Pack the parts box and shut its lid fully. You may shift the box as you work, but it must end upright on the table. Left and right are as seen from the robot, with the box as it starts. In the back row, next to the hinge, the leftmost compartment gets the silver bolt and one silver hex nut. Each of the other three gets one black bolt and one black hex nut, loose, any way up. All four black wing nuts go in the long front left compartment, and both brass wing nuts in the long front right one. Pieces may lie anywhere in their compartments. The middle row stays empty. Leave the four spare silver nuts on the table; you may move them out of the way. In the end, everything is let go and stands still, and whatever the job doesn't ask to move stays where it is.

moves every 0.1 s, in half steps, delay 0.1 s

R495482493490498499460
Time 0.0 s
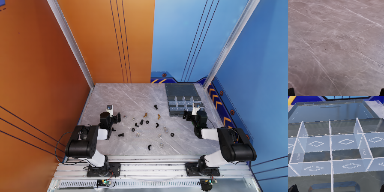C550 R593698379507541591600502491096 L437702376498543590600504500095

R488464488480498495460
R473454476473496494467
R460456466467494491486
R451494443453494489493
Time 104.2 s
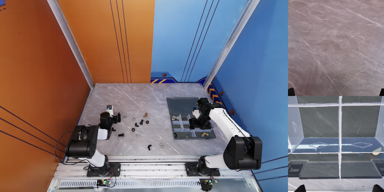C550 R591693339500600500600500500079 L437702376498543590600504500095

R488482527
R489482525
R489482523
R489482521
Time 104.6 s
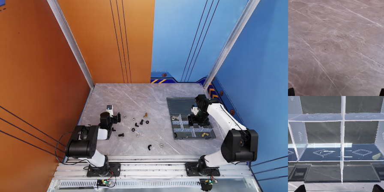C550 R590692343500600498600500500079 L437702376498543590600504500095

R489484519
R489484519
R489484519
R490486513
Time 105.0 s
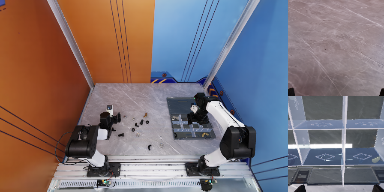C550 R589691346500600498600500500079 L437702376498543590600504500095

R493488507
R494488503
R494490503
R494488503
R494490503
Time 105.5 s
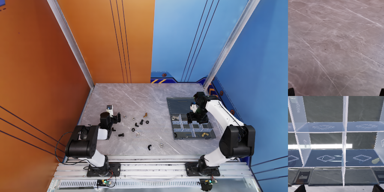C550 R589691347500600498600500500079 L437702376498543590600504500095

R494490503
R496496501
hold
hold
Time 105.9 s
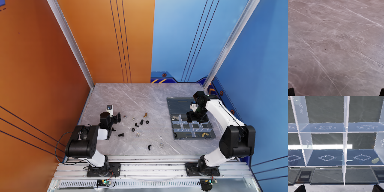C550 R588690348500600499600500500079 L437702376498543590600504500095

hold
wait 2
R469498506500496500462
R440496512500490500462
R438496512500488500481
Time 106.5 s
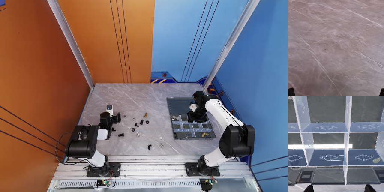C550 R586690348500600498600500502052 L437702376498543590600504500095

R434500511500490500500
R434504511500492500500
R421504515500490500500
R444504510500494500500
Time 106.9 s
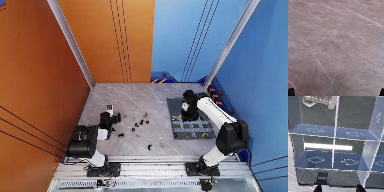C550 R574690350501600498599499511042 L437702376498543590600504500095

R444504512500496500500
R440504514502494500500
R425504520502490500500
R442506512500492500500
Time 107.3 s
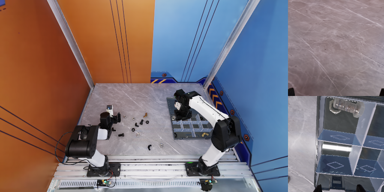C550 R563690352501600498599499517042 L437702376498543590600504500095

R444506512500494500500
R440506514500494500500
R425506518500490500500
R442506510500492500500
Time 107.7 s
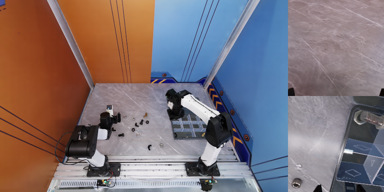C550 R552691355501600499597499523042 L437702376498543590600504500095

R444506508498492500500
R442504510498492500500
R423504516500488500500
R443508506498490500500
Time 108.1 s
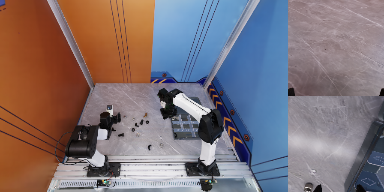C550 R540691358501600500596499529042 L437702376498543590600504500095

R445510502496490499500
R445510506496492499500
R427510514498488500500
R447512507498490498500
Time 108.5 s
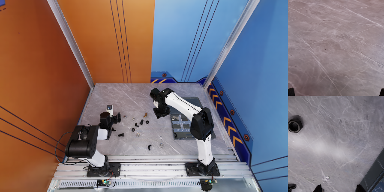C550 R529692360500600500594500535042 L437702376498543590600504500095

R445520500496490497500
R447524505496490497500
R436526513496490497500
R453526506496490497500
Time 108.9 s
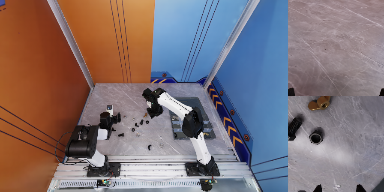C550 R518694362500600501591500541042 L437702376498543590600504500095

R466532497496490497500
R480532495495492495500
R475530505498492498500
R477530505498492500500
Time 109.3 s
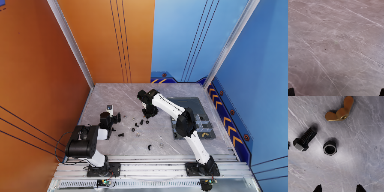C550 R511698363501600500589499545042 L437702376498543590600504500095

R488532500498492498500
R492526501498492500500
R494526503500492500500
R493530505500492500500
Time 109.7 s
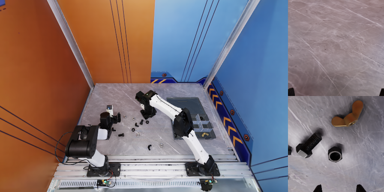C550 R509701363502600499588499547042 L437702376498543590600504500095

R494534503500492500500
R496540501498492498500
R496540499496494497500
R498532500498494498500
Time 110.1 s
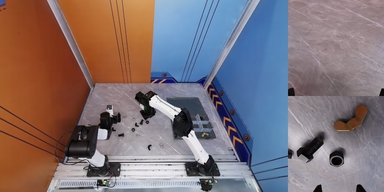C550 R508703363501600500588499548042 L437702376498543590600504500095

R500526498
R500520498
R500516498
R500514500
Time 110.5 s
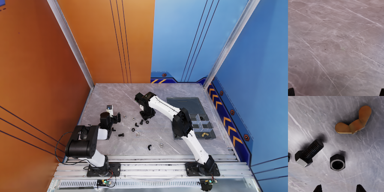C550 R508705363501600499587499549042 L437702376498543590600504500095

R500514500
R502512498
R502510498
R500506498
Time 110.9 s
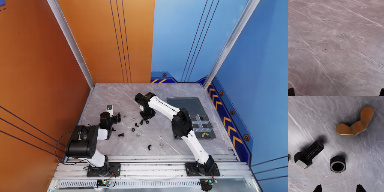C550 R508707363502600499587499550042 L437702376498543590600504500095

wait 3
R500504500500498500500
R500510500500496500500
R500516498500494500500
R501520496498492500500
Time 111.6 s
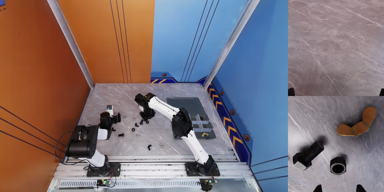C550 R508708363502600499586499551042 L437702376498543590600504500095

R498520498500492500500
R498516500500492502500
R498518498
R500518500
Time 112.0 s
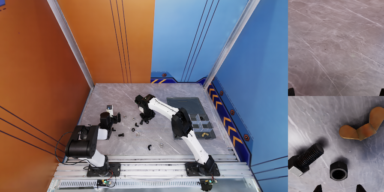C550 R508711363502600499584499555042 L437702376498543590600504500095

R498516500
R498518500
R498518500
R500520500
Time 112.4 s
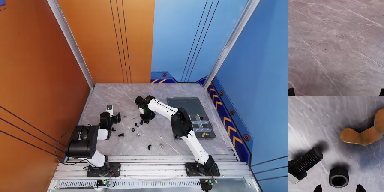C550 R508714363502600499583499556042 L437702376498543590600504500095

R500520498
R500522498
R498522500
R498516500
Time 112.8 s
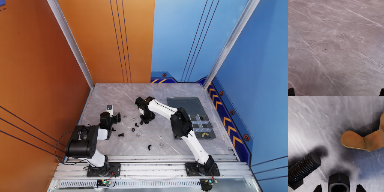C550 R508717363502600499583499556042 L437702376498543590600504500095

R498514500
R501512496
R501508496
R503508496
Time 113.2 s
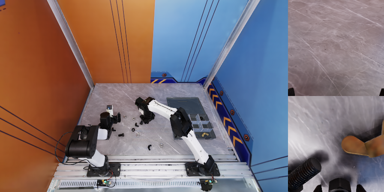C550 R507717363501600500583499556042 L437702376498543590600504500095

R503508496
R503506496
R503506496
hold
hold
